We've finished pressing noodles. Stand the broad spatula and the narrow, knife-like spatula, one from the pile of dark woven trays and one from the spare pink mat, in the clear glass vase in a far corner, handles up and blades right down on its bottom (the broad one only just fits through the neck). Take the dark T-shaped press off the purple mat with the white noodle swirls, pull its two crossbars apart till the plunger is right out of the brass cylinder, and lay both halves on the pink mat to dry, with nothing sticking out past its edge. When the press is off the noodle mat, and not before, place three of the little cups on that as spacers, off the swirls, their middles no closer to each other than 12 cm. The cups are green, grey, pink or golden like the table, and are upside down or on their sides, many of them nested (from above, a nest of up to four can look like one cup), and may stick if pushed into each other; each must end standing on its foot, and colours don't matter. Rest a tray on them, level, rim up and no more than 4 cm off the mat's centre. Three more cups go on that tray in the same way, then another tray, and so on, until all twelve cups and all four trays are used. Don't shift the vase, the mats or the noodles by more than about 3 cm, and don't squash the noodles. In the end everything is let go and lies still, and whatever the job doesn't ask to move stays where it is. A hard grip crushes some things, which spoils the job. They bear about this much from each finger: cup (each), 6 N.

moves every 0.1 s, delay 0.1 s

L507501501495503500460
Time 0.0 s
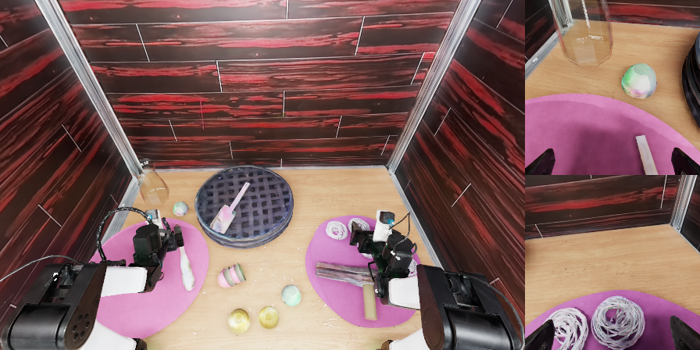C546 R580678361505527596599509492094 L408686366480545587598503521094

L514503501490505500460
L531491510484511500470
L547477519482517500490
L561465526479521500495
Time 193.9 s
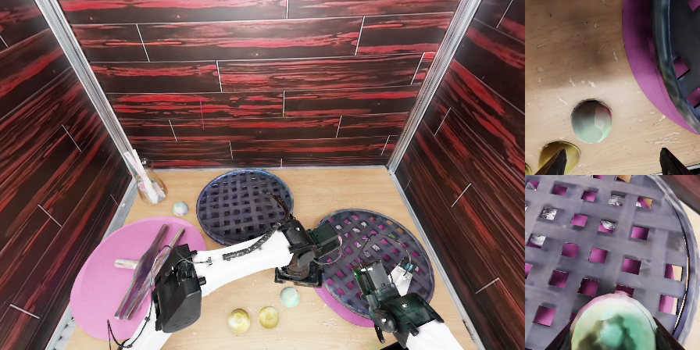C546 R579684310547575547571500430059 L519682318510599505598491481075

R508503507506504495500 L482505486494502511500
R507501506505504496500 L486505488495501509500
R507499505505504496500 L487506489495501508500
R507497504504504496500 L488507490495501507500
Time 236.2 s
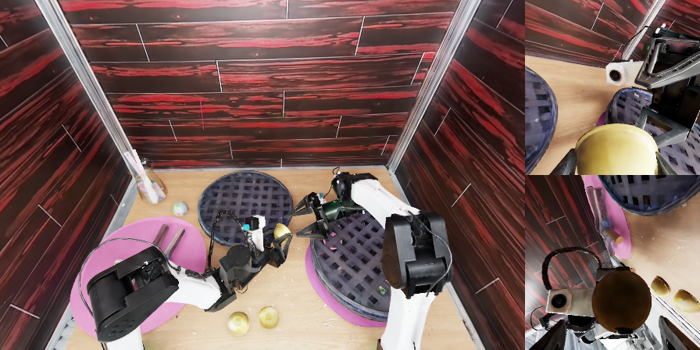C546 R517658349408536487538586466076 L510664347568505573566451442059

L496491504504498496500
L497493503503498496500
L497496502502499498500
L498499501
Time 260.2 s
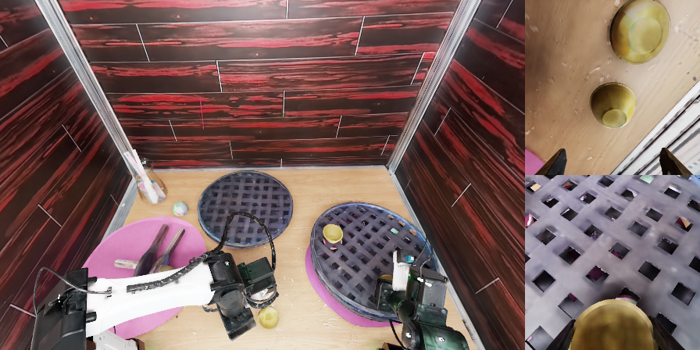C546 R578675312516572568597500476059 L476683296500600499547499412075

R505500504502503499500
R504500503
R502500502
R501500501500501501524
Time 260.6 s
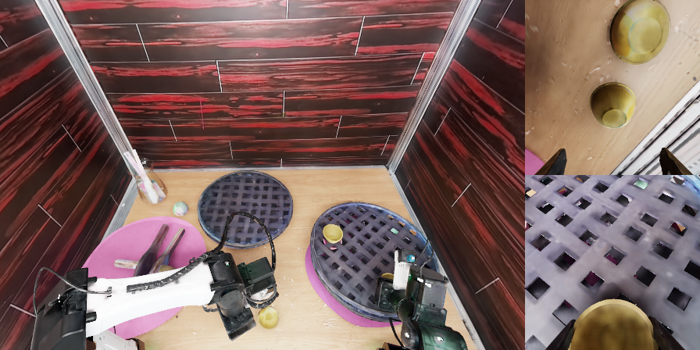C546 R579675313519570569597499474059 L476683296500600499547499412075

R500501500500500501524
R499502499499500501513
R498502500
R498501500
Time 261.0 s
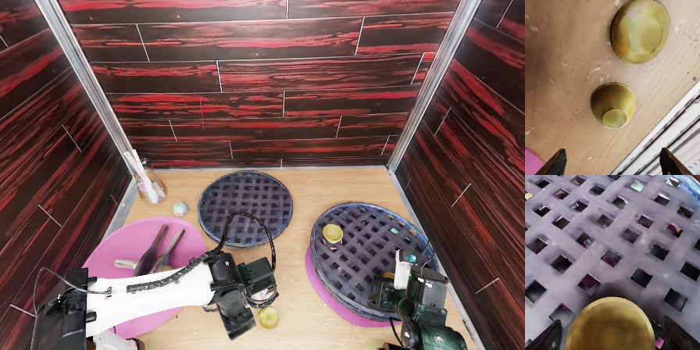C546 R580675313520570569596499473082 L476683296500600499547499412075

R498501499
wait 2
R498497498 L501505501501500499500
R498494497 L503509502
R497484496499499501500 L503520501501500498500
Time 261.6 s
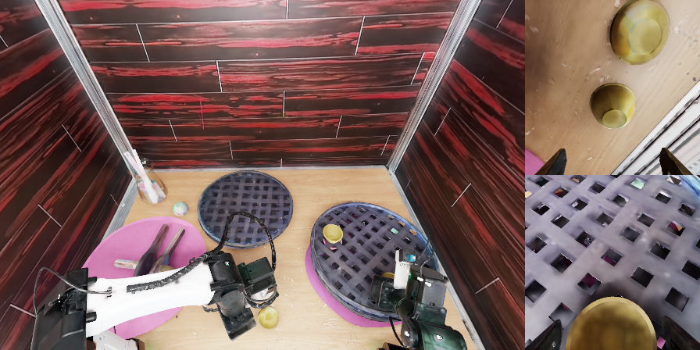C546 R580676313519571568596500473082 L477683296500600500547499412075

R497474495 L502530501
R487464500498495507495 L500536500
R476464504495491513495 L502536501
R454469513487484526500 L503530502
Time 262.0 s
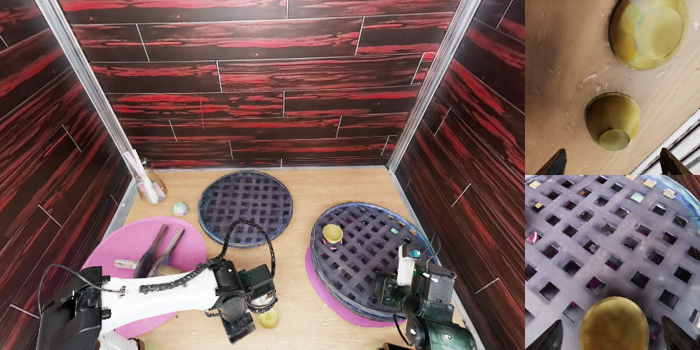C546 R578667313516571568597502475079 L476692296499600499547499412075

R437472519481478535500 L504526502501500498500
R424473526476475544500 L503519502
R418472528473475548500 L502515502
R415475528470478551500 L500508501
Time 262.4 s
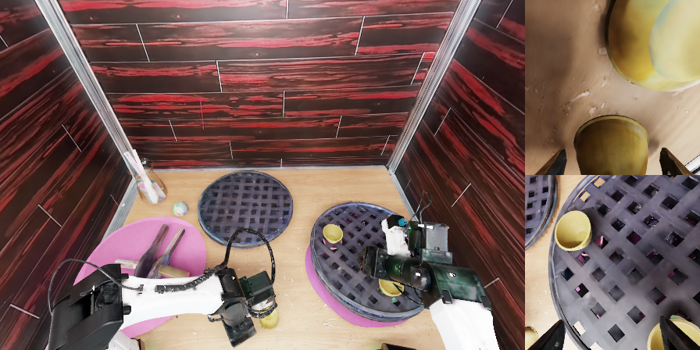C546 R560658325473583549593535493077 L476700296500600499547499412075

R413476528469480552500 L500505501
R415485526465483552500 L499503500
R418488526463485551500 L498503500
R425494525462489546500 L497503500
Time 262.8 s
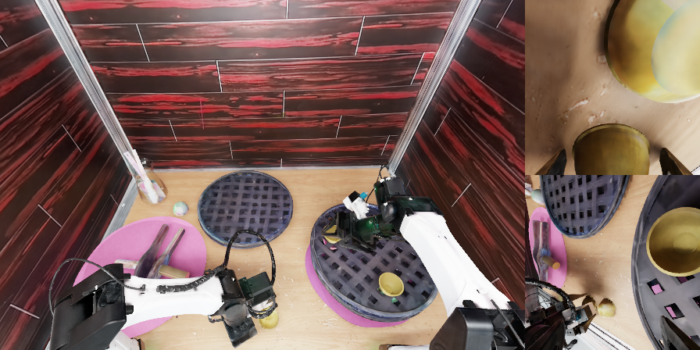C546 R536658340429569513568572490077 L477701296501600500547499412075

R432495524464491541500 L497503499
R449491517472494531500 L497502499500500502482
R464488513480496523500 L499501500500500501482
R481484504487499515500 L499501500500500501490
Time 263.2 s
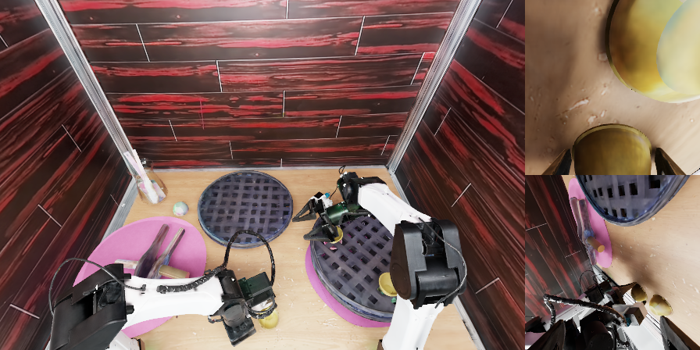C546 R519662349411545489546584472077 L476701296501600499548499412059

R490483499492500510500
R495486496494501507500
R496488496495500505500
R497489496495500505500
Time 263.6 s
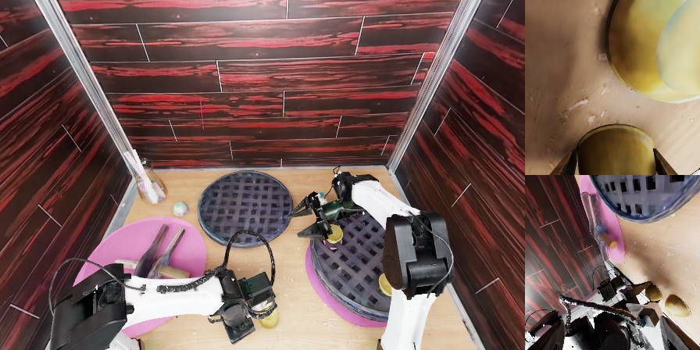C546 R518661350409540488541586469077 L476701296501600499548499412059

R497490496496500504500
R498492497497500504500
R498495498498500502500
R499497499
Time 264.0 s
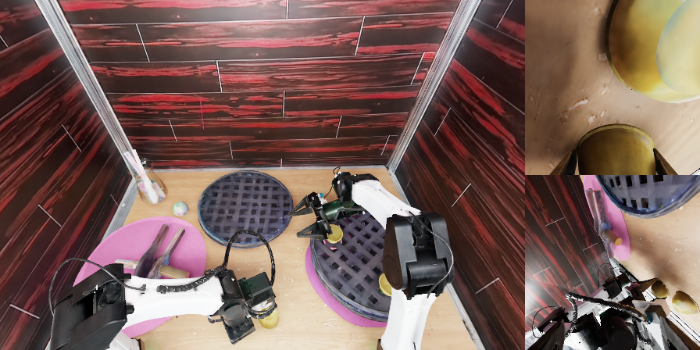C546 R517658349408536487538586466077 L476701296501600499548499412059

hold
hold
hold
hold
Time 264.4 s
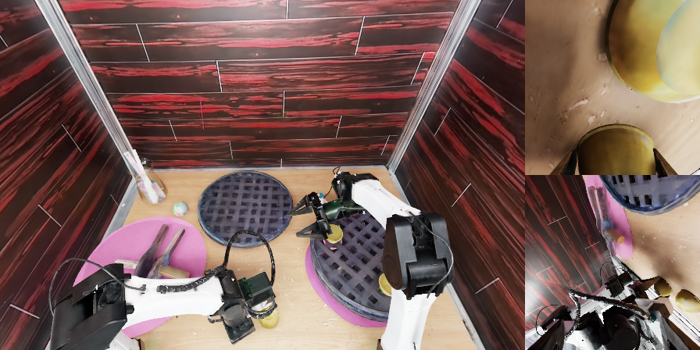C546 R517658349407535487538586465077 L476701296501600499548499412059

L499498499
L498496499499500501500
L497490498
L496483498499500502500
L500472500500500500500
L505463503502500498500
L511456511506496491500
